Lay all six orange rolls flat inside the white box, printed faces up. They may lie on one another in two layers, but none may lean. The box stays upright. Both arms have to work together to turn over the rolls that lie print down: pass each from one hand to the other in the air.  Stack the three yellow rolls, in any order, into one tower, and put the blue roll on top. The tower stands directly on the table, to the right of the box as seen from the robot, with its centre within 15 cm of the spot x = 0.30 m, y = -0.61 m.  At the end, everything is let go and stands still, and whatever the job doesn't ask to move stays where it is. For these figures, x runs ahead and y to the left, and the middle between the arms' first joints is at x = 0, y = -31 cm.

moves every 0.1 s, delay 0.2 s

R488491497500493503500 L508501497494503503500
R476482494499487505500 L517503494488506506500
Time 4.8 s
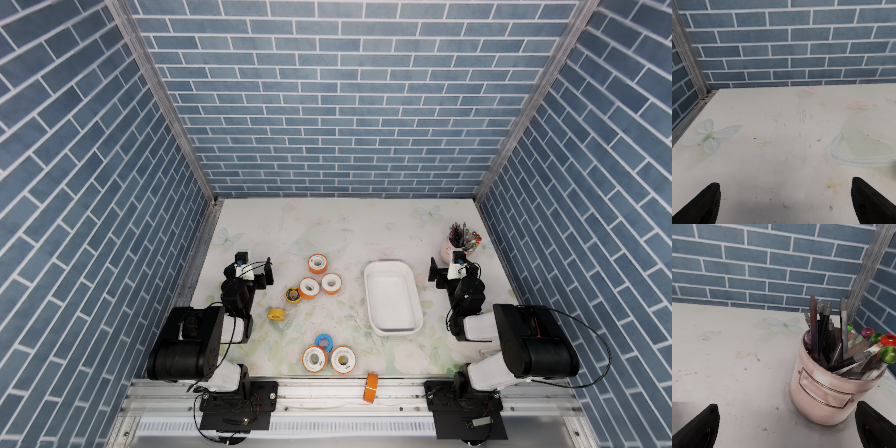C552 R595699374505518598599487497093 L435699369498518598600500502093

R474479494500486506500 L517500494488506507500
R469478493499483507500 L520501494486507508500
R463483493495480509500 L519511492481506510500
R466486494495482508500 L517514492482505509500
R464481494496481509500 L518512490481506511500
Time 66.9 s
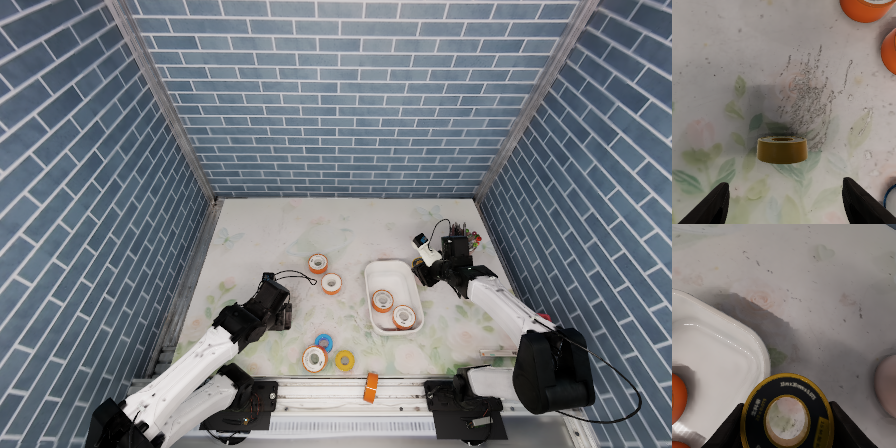C552 R572701367474577558584487553054 L456704327500587549600500500081

R522502487509514509490
R520501489511514509490
R519502489510514509490
R516500491510513508490
R512497496510511507490
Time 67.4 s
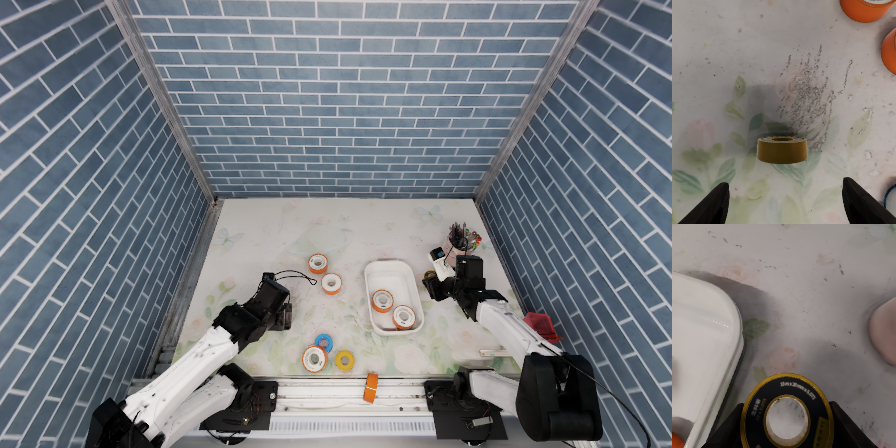C552 R582709358479575563593494537054 L456704327500587549600500500081

R510496498510509506490
R509495499510508505490
R507493500510506504490
R506492501509506504490
R505491502509505503490
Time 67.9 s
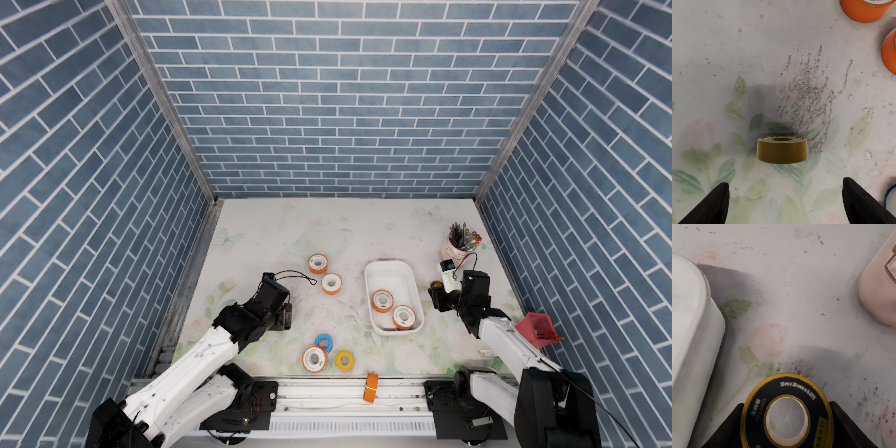C552 R587714353483572567597499526054 L456704327500587549600500500081

R505492502508505503490
R506493501508505503490
R506493502508505503490
R504491503508504502490
R502489505507502502490
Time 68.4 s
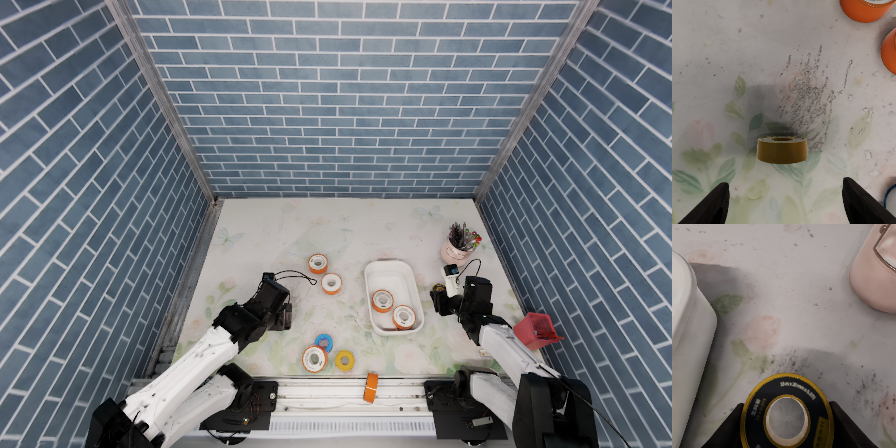C552 R588716351484570569598501521054 L456704327500587549600500500081

R501487506507502501490
R501487506507502501490
R501487506507502501490
R502487506507501501490
R501490505506501500490
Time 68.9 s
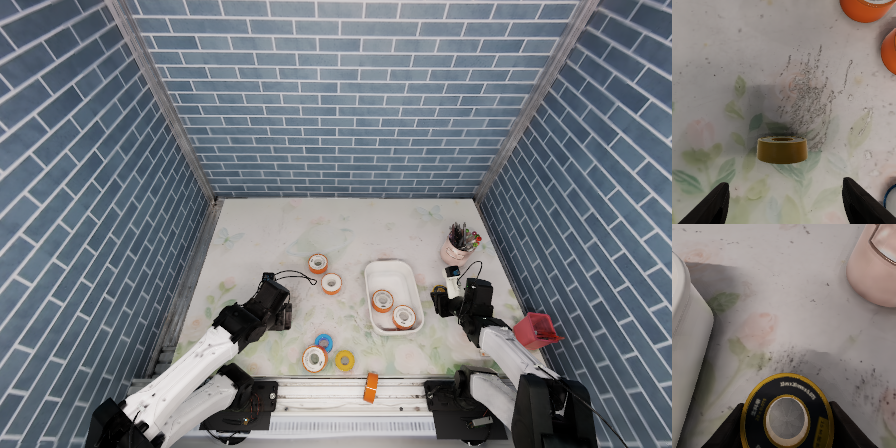C552 R589716351485570570598502520054 L456704327500587549600500500081

R501495503504501500490
hold
hold
hold
hold
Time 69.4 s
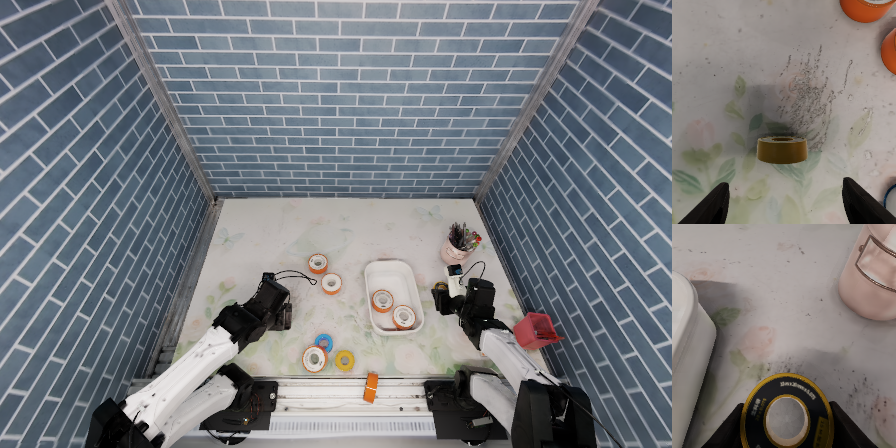C552 R589713352485565574598502519054 L456704327500587549600500500081

hold
hold
R501513499 L499515503500501500500
R501526498 L497529506500502500500
R501537498500500500490 L497542508500503499500
R501526501 L499529510502503498500
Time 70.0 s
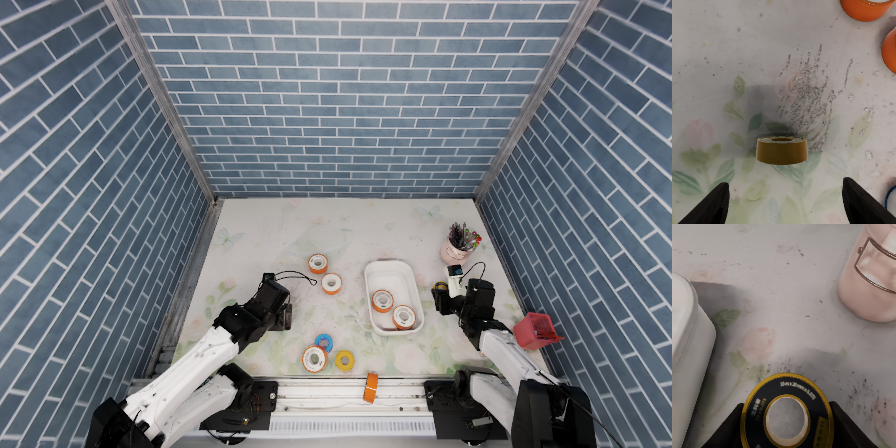C552 R589715352485565575598501519054 L456706326500588548600501499081

R501509507505500500490 L505516514505503497500
R502498510506500499490 L508506517507502497500
R501499507504500500490 L505508515505501497500
R501500504 L503511511504500498500
R501500502 L502506509504500498500
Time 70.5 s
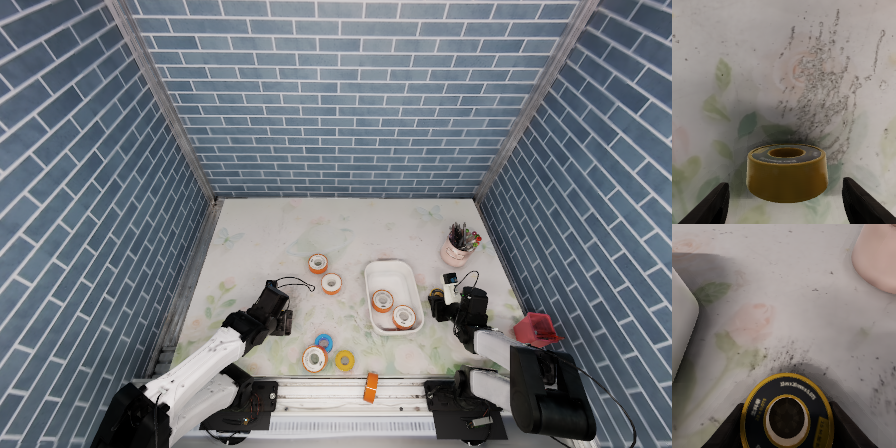C552 R589724351485565574598502519055 L455717327500589546600501497081

L502502508503500498500
R501502500 L502498507503500499500
R501503499 L501498506
R500503499 L500498505
L500498505
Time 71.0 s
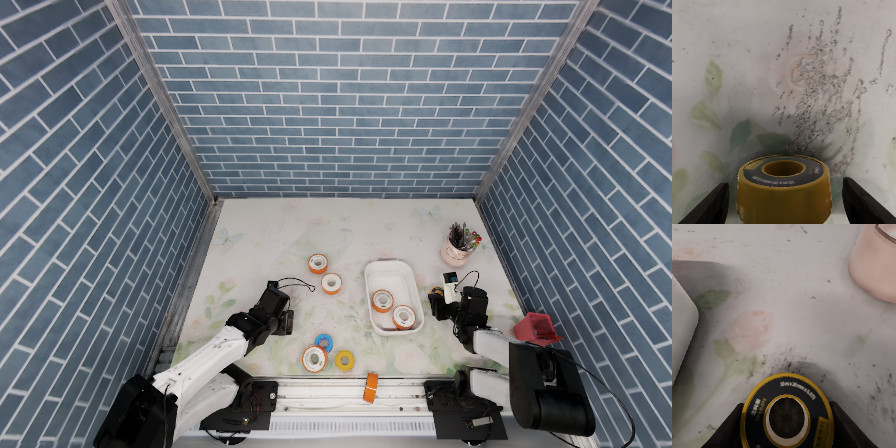C552 R589724353485563576598501519054 L455720328501588547600501497081

L500498504
L500499503
R499500500499500500523
R500500500499500500523
R500500500499500500521
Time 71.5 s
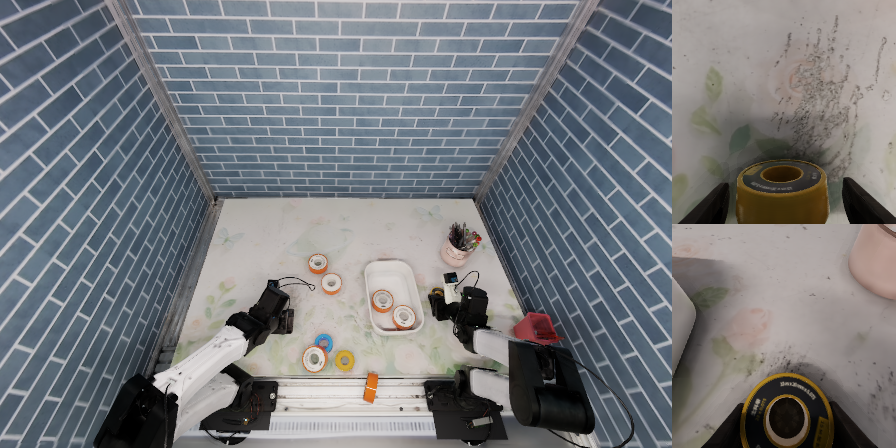C552 R589724352485564575598501519054 L456720330502587549600500496081

hold
hold
hold
hold
L499500500500500500460
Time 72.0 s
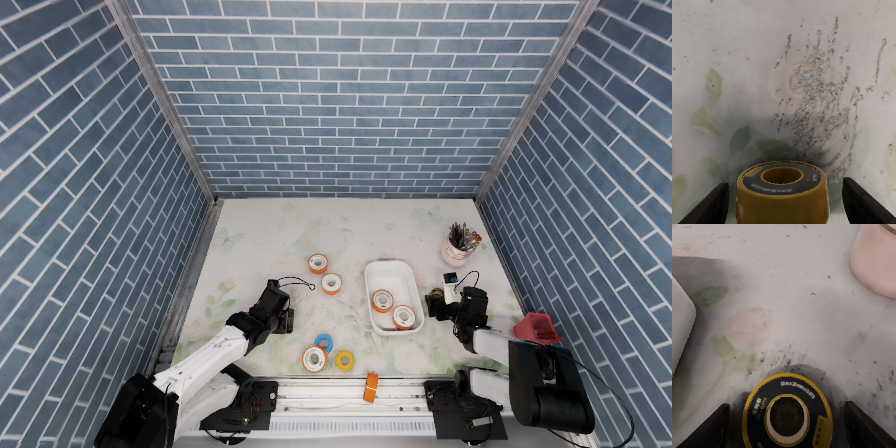C552 R589724352485564575598501519077 L456720330502587549600500497081

R500497502 L499500500500500500460
R500497502 L499500500500500500460
R500498502 L500500499500501500460
R500498501 L500500499500500500460
R500498501 L500500499500500500460
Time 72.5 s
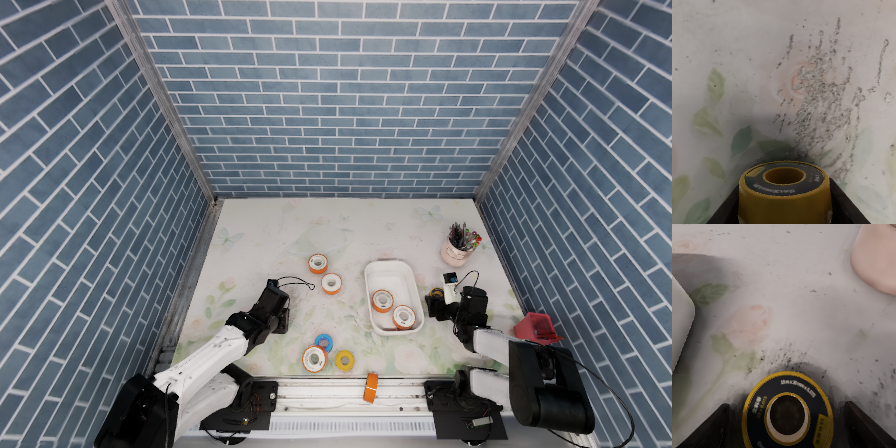C552 R589725352485565574598502519077 L455720330501587549600500497055

R500483502
R500469503
R501465503
R500476498
R499494490492500501500
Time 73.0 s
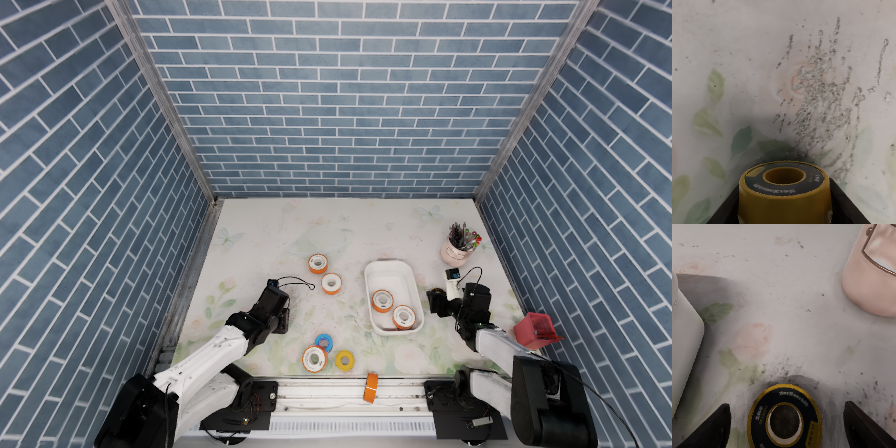C552 R590716355485561578598500518077 L455720330501587549600500497055

R490489487486496504500 L506484501502503499490
R483473489484492506500 L511468502505506498490
R471462491482487509500 L522458506510512496490
R460466486479484510500 L532455510514517495490
R454478478474482511500 L536461510515520495490
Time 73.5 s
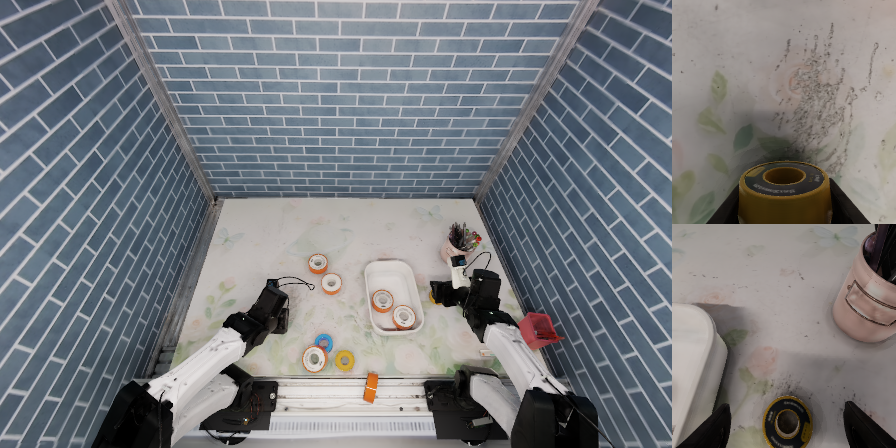C552 R588701356482563575598503521077 L457716330504586552600499494055

R453485475471482512500 L538464510515521495490
R456489476472484511500 L540463514517520493490
R457491477474486510500 L543460516518520492490
R458497478477487509500 L545461517518519491490
R460500480479488509500 L546463517519519491490
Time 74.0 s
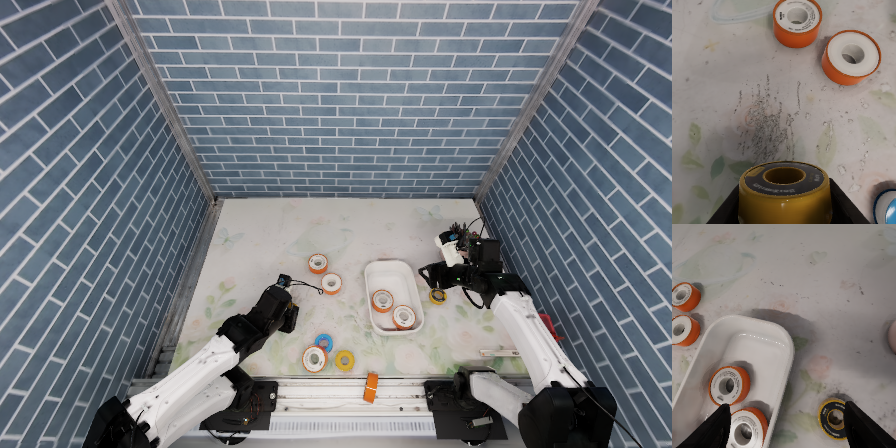C552 R574685356461572557591518538077 L466706331518577561596498474055

R462501482480489509500 L548464518519519491490
R462500484481490508500 L548466517519519491490
R461498486483490508500 L548468516518519491490
R461497487483490508500 L547468515519519491490
R462497488483490508500 L547468514519519490490
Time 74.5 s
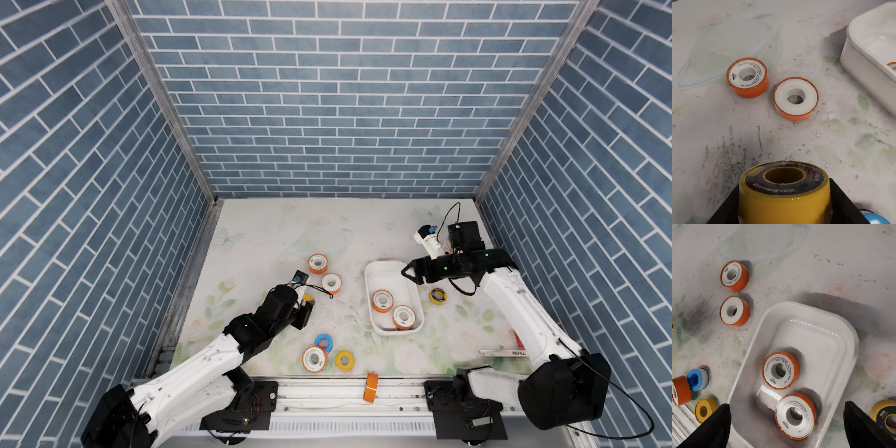C552 R557681352446578532580537547077 L481698336538563567587499451055

R462496488483490508500 L548468513519520490490
R461498487483490508500 L548471512519520490490
R461499486483489508500 L549474511519521491490
R462501487483490508500 L549476509519520490490
R466503488484490507500 L545477508518519490490
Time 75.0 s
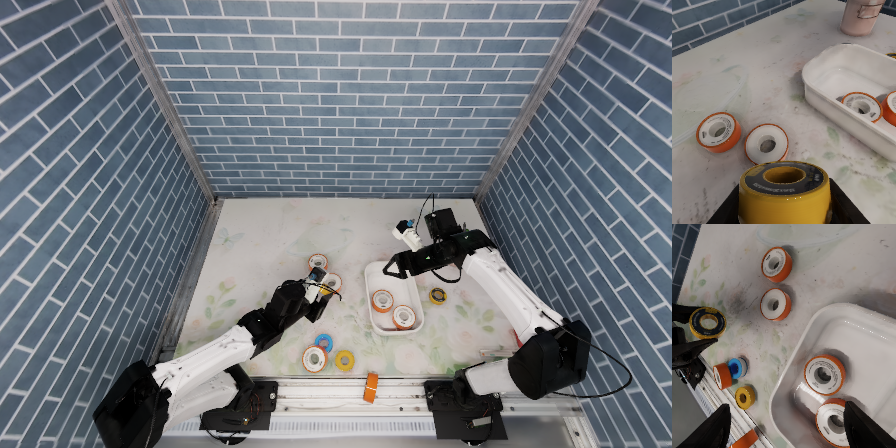C552 R542678350436576513570550550077 L495693341555550567576503435055

R473504489486492506500 L538476506516516490490
R478504489488493505500 L531476504514513491490
R481504490489494504500 L526477503512511492490
R482503491490495504500 L524480502511510493490
R485504492491496503500 L521482502509509494490
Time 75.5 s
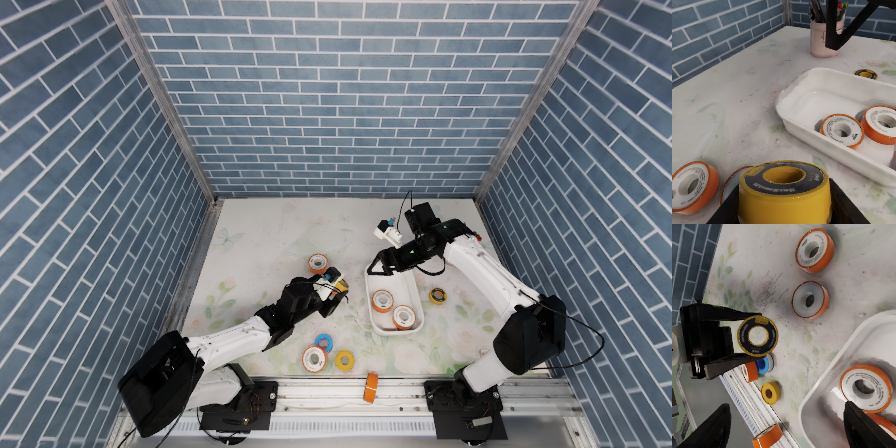C552 R530678348431572496561561550077 L506692344568538562565509424055

R487504492492496503500 L520482502509508494490
R488504492492496502500 L519481502508508494490
R488504493492496502500 L519481502508507494490
R488505493492496502500 L518481502508507494490
R491506493492497502500 L517480502507506494490
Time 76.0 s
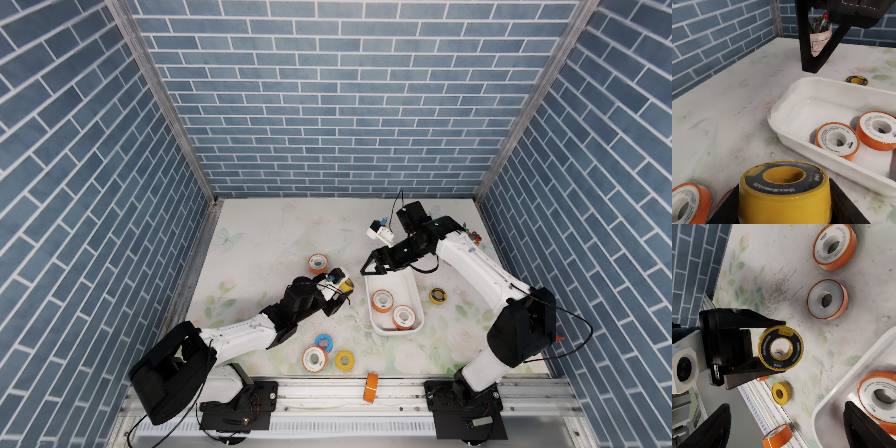C552 R526677347429570491558565549077 L510692345572534560560511421055

R494506493493497501500 L515480502507505494490
R496505494494498501500 L513480502506505495490
R496505494495498501500 L512481502506504495490
R497505494495498500500 L512482501505504495490
R497505494495498500500 L511483502505504495490
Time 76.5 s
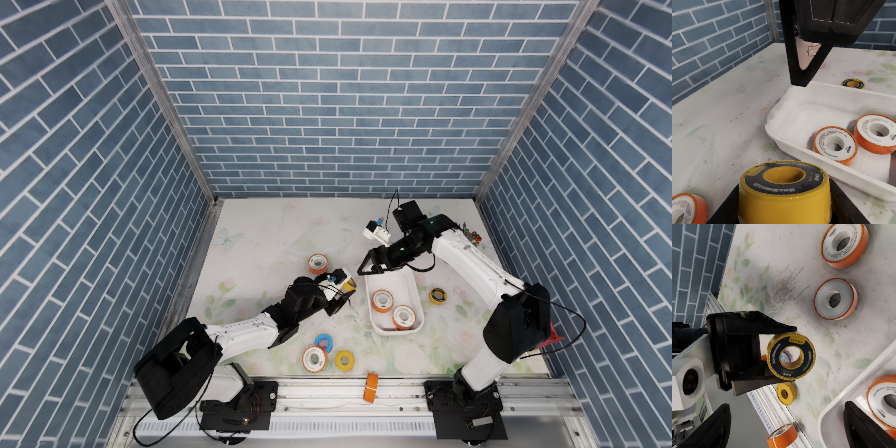C552 R524677347428568487556567549077 L511692345574532559558513420055

R498505495496499500500 L509485501504503496490
R499503497497499500500 L506490501503502498490
R500501498 L503495500
R500502498
hold
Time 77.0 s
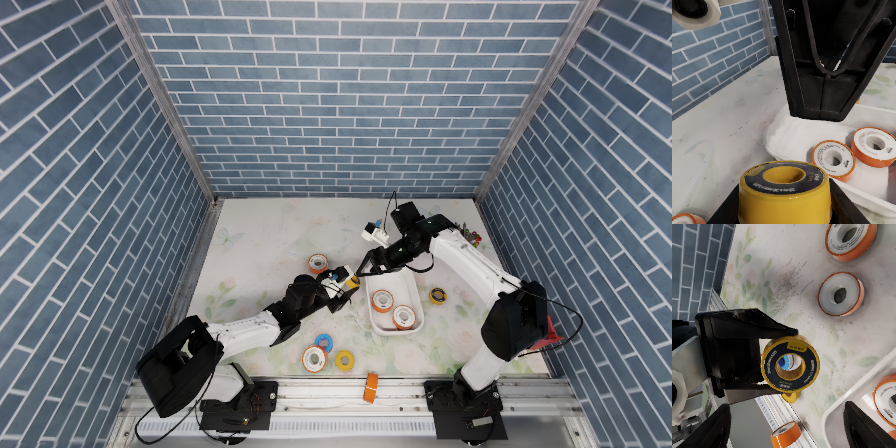C552 R523678346428568484555569546077 L514687346577526558556514419055

L499502500
L499502500
L499502500
L499502500
L499502500
L499502500
L499502500
L499502500
L499502500
L499502500
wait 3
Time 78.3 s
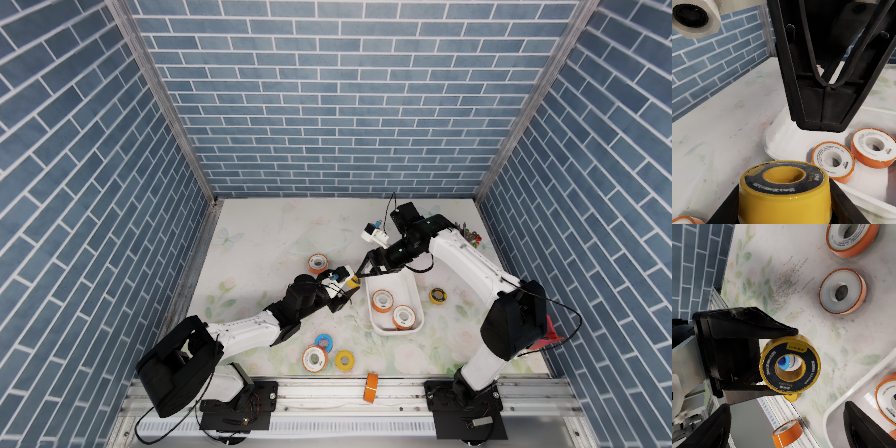C552 R523679345428568483555570546077 L515687346577526558556514418055

hold
R493507500
R488512500
R485516500499500500500
R486516502
R488514505
R491512505499502500500
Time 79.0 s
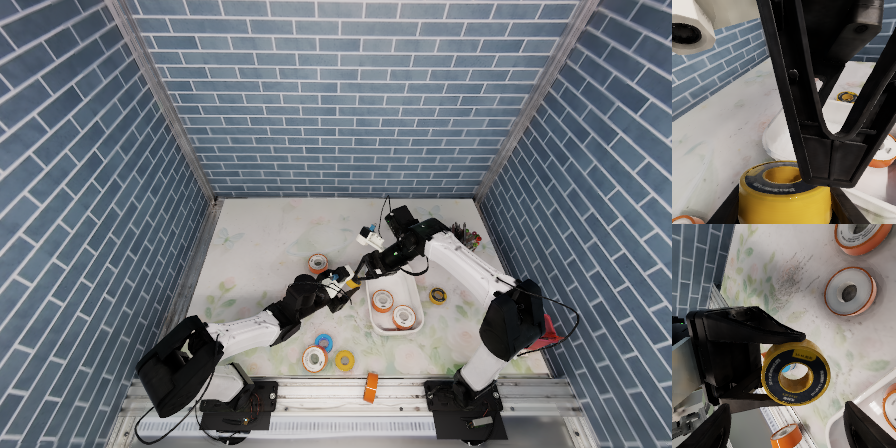C552 R520681344428567481553570548077 L514687346577526558556514418055

R492510505
R493510504
R495508503
R495508502
R495508503
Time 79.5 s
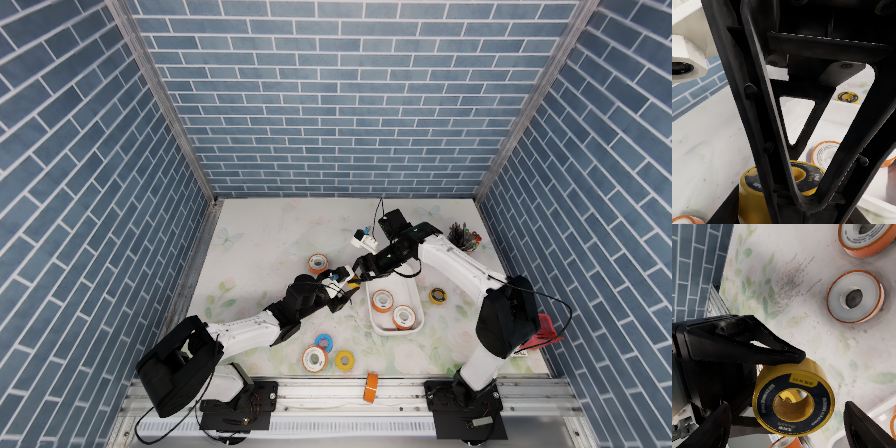C552 R516685344428567481552570548077 L514687346577526558556514418055

R496508502
R497507503498502499500
R499506503498502498500
R500505503
R500503503
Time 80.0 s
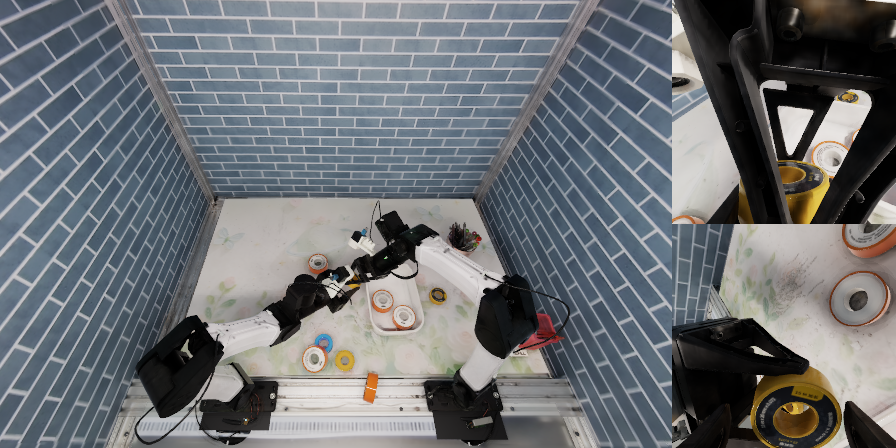C552 R514686344428566481552571548077 L514687346577526558556514418055

R500502503
R500502503
R500501503
R500500502
R500499502
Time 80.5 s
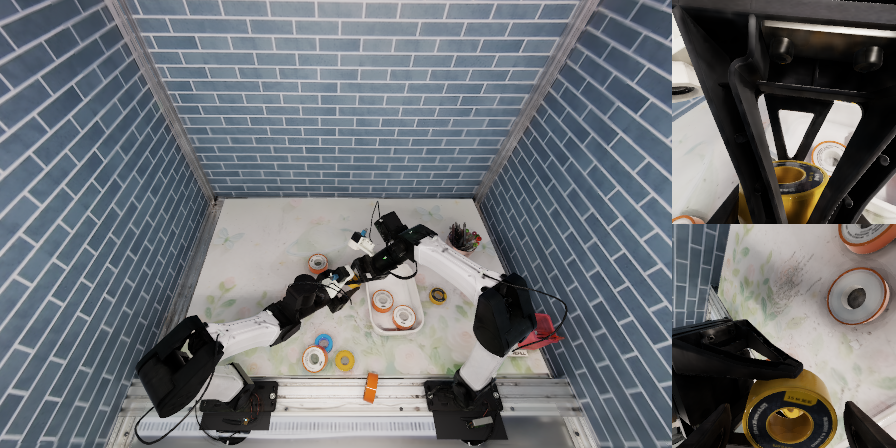C552 R514687344428567480553571546077 L514687346577526558556514418055

R500498502
R500498502501500501460
R500498501501500501460
R500499500501500501460
R500499501501500501460
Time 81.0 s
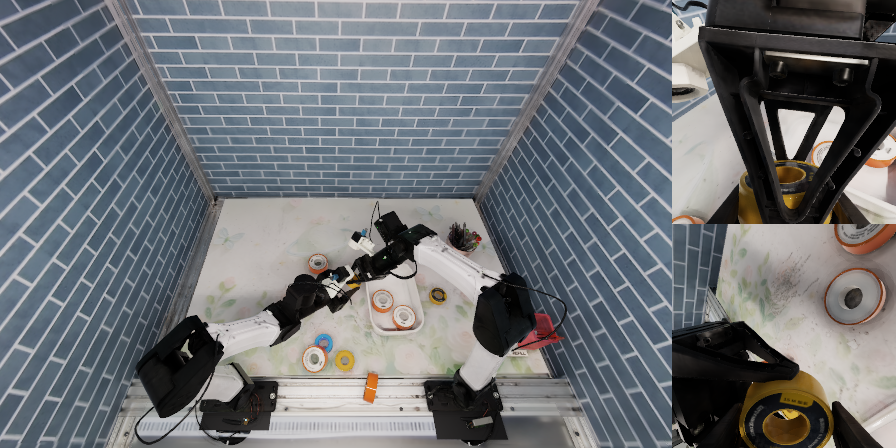C552 R514688344429567481554571545059 L514687346577526558556514418055

R500499501501500501460
R500499501501500501460
hold
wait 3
L500500499500500500520
L500500499500500500520
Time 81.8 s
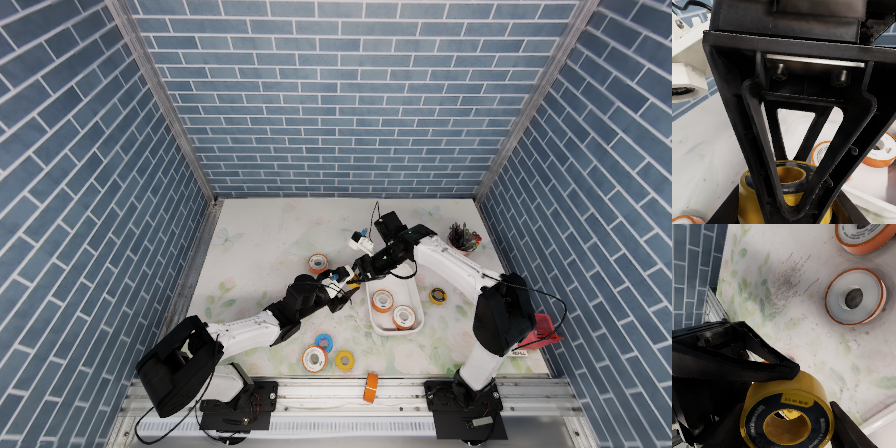C552 R514687344429567481554571545054 L514687346577526558556514418055

L500500499500500499519
R501500497
R502500495
R502500495
R502499496 L501498501
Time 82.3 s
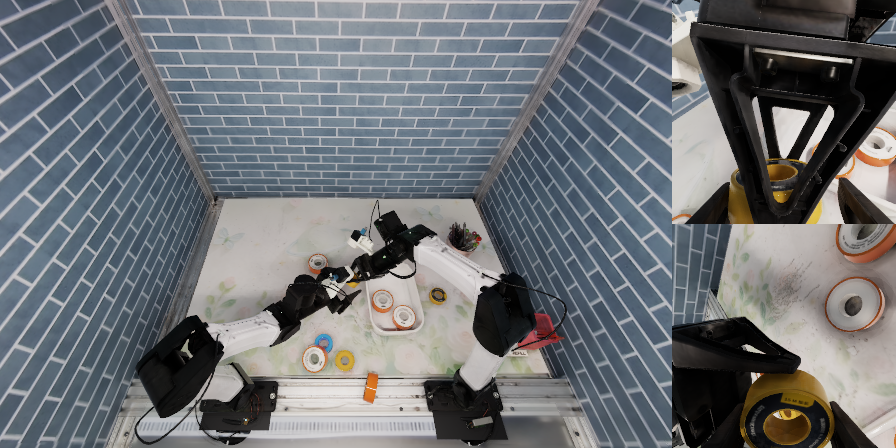C552 R513687346428567482553570547054 L514688346577527558556515418074

R502499497 L491496494
R502499497 L482494487
R505497498 L470491480
R508496499499500499490 L464490479
R507496499 L470498484497501502500
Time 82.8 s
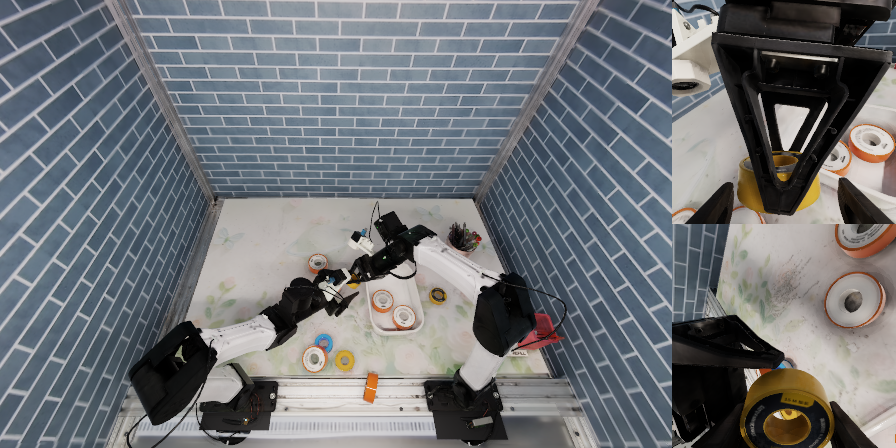C552 R514688345428567481554571546054 L511686343578525558556515419075

R517495502501503496490 L481511496490499508500
R527493505503505493490 L491522506483497513500
R537494506504507490490 L494526514478494516500
R541497505504508488490 L495520517477492516500
R542502504503508486490 L494521517476490517500
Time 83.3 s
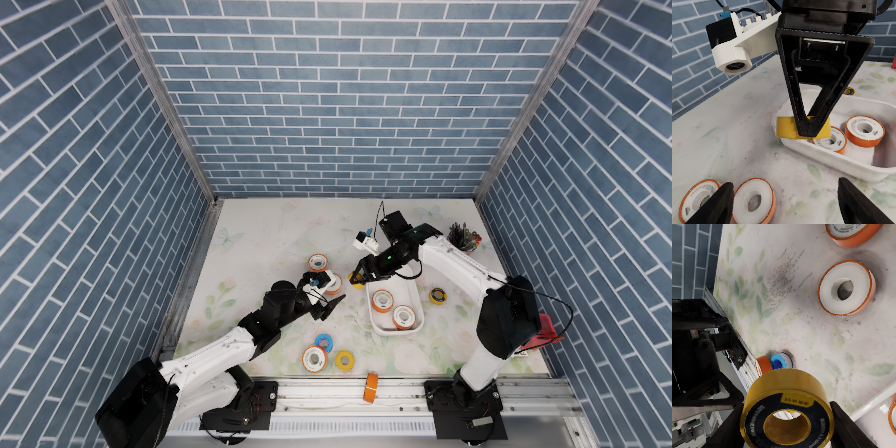C552 R519686344430569483558569544054 L503684340575529559558512420075

R543506502501508485490 L491525516475488518500
R543509503501508485490 L489528515474487518500
R544511502501509485490 L488529514474487519500
R543514502502508485490 L487528512475486519518
R543516502502508485490 L486526512475486518518
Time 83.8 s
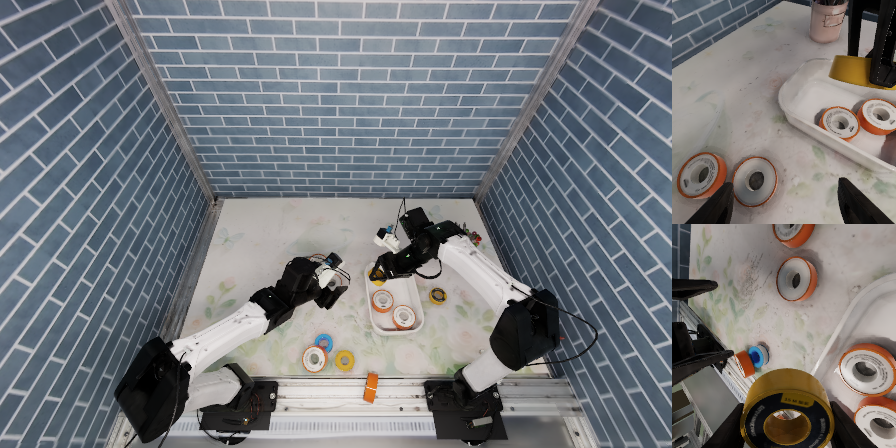C552 R534684346439579493571559538054 L504688347562556555564503424075

R542517503502508485490 L485525510475486518510
R542518504502508485490 L485525509475486518500
R542517504502508485490 L485525508475487519500
R542517505502508485490 L484525506475487519500
R543516505502508484490 L483525505475487519500
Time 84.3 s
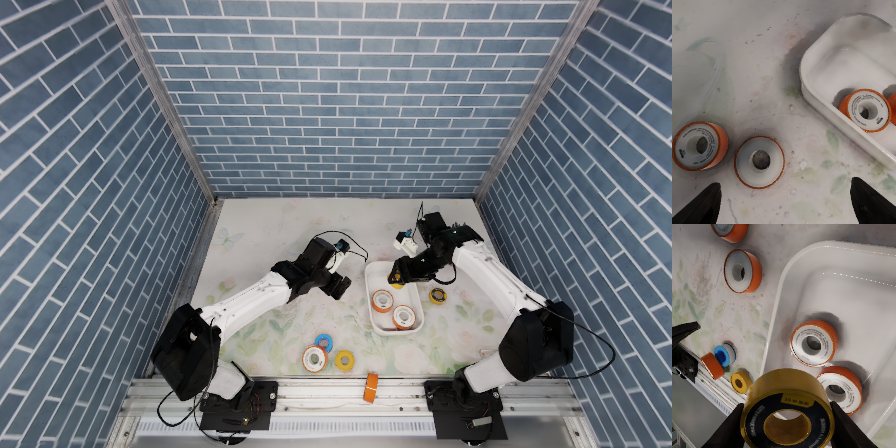C552 R549689346451587501583547530054 L504695354543579544574496433092

R543516504502508484490 L482525503474486520500
R543516504502508484490 L481525501474486520500
R543517504502508485490 L481525499474486520500
R542518505503508485490 L479525497473487520500
R541519506503508485490 L478523496473487521500
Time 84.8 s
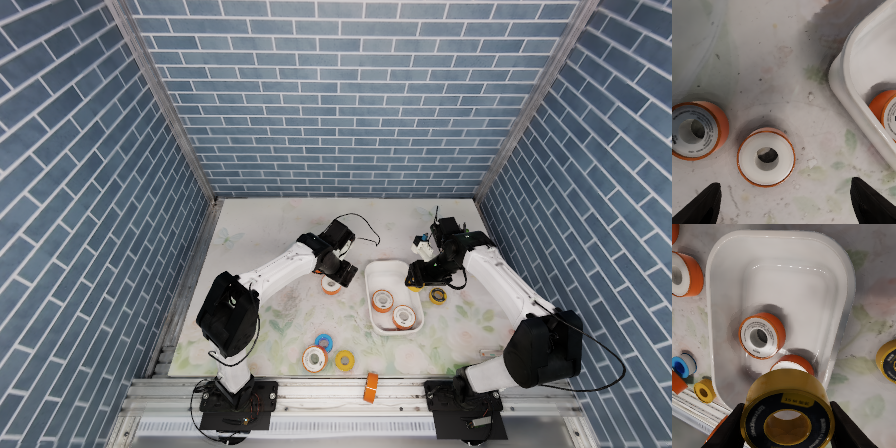C552 R563694347466594506592533520054 L504702360523594525584494445092

R541521508504508484490 L478518493478489518500
R540521509505508484490 L478513487482492515500
R537519509505508485490 L478507484486494512500
R529513509504506488490 L482503488490496509500
R525510510504505490490 L485503491492497507500
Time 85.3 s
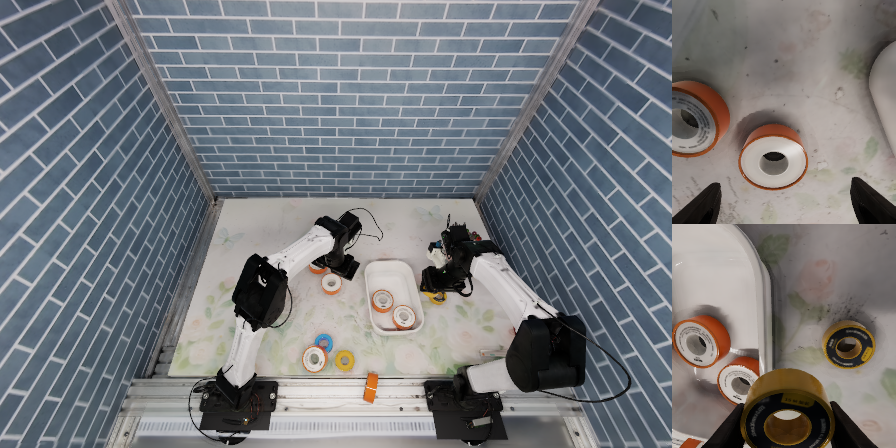C552 R577702346481598510598518510054 L503708363507600506590497456092

R522509510504505491490 L486505492493497506500
R521510508503505491490 L487505493494498506500
R519508507502504492490 L487505494495498506500
R517507507502504493490 L489504494495498505500
R517507506502504493490 L492502495497499504500
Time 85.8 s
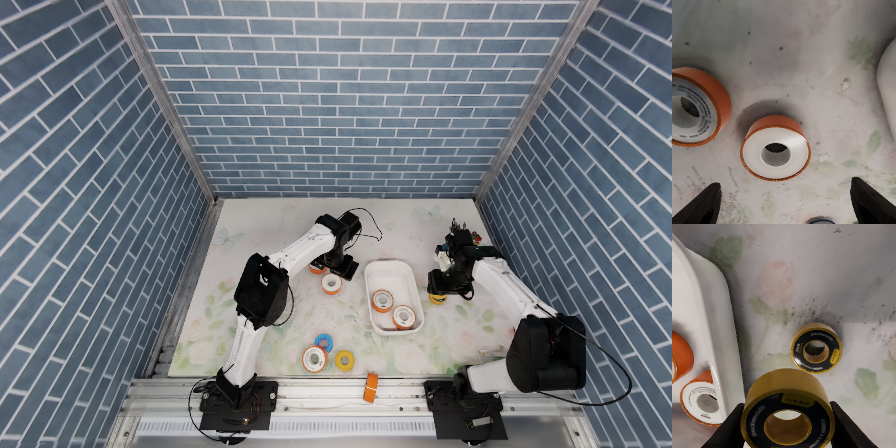C552 R583706347490599513599510506054 L502708362505600503591497458092

R516508505502504493490 L495500497498499502500
R516508505501504494490 L498499498
R514506505502503494490
R512504505501503495490
R509503504501502496490
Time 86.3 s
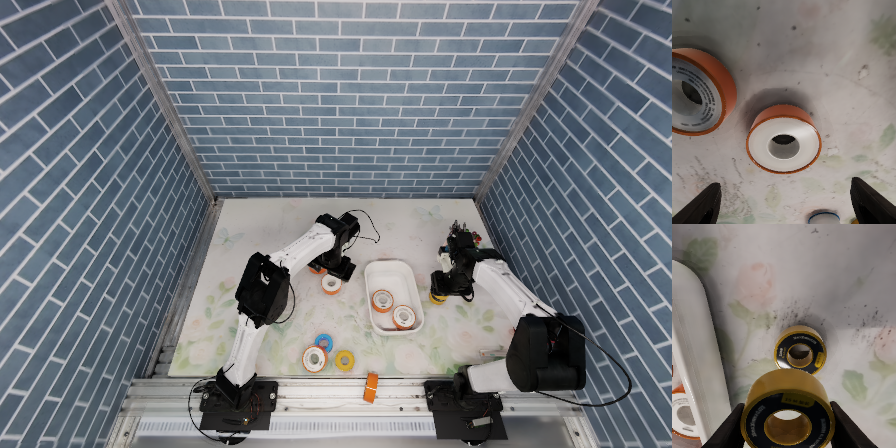C552 R586708348495599514600505503054 L499709361500600499591499459092

R508502505501502496490
R508502504501502497490
R508502504501502497490
R506502503500502497490
R504502502
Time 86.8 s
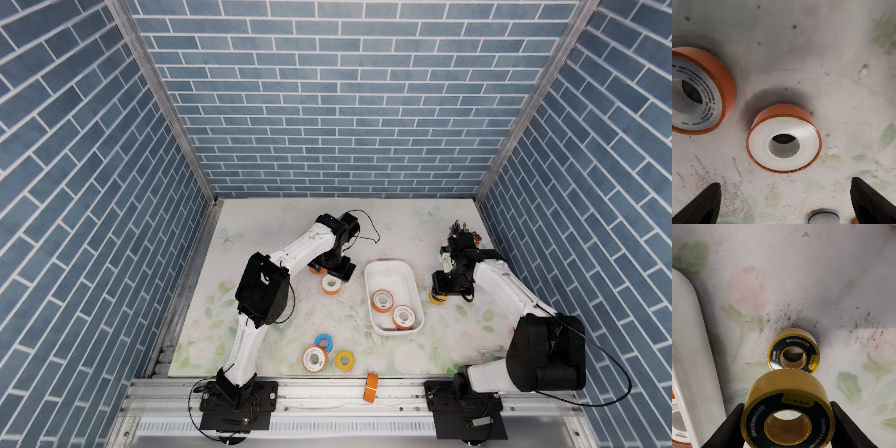C552 R588708348497599515600503502054 L499709360500600499591499459092

R502502501
R500502501
hold
hold
hold
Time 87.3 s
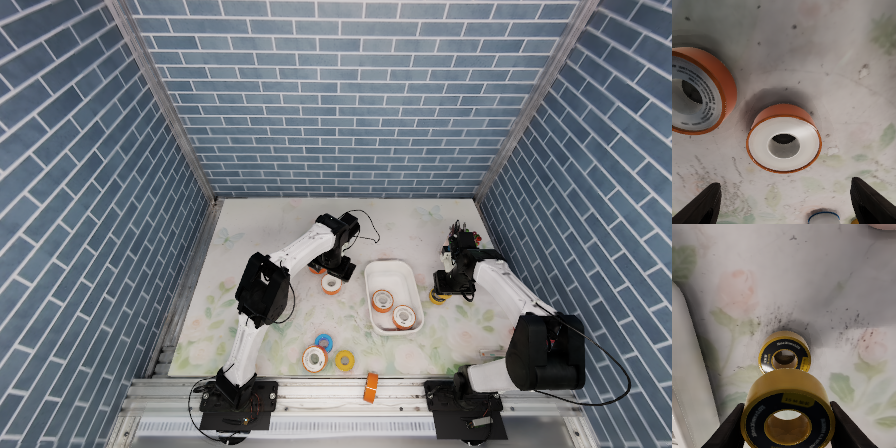C552 R590708349500599516600500501054 L499709360500600499591499459092

hold
hold
hold
hold
hold
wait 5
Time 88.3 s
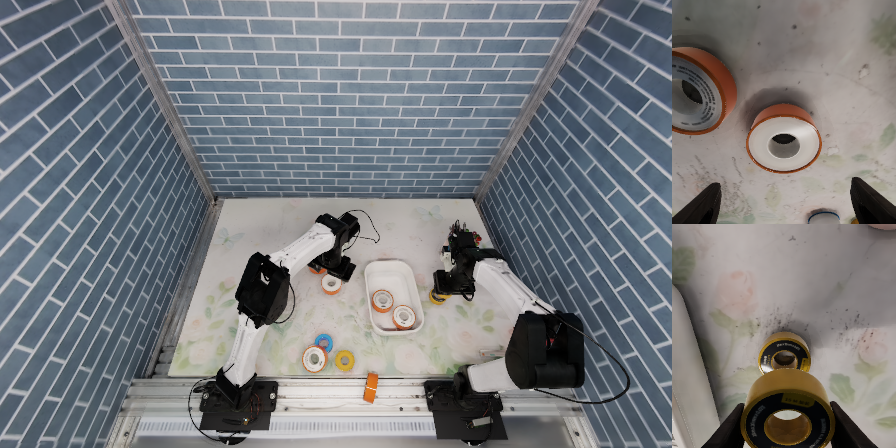C552 R590709349500599516600500500054 L499709360500600499591499459092

R499513501 L500515500
R499527504 L499530500
R499539505499500501490 L498544498
R499534502 L498537499
R499522503 L501527502
R499511505 L502519504
R499508503 L500515501
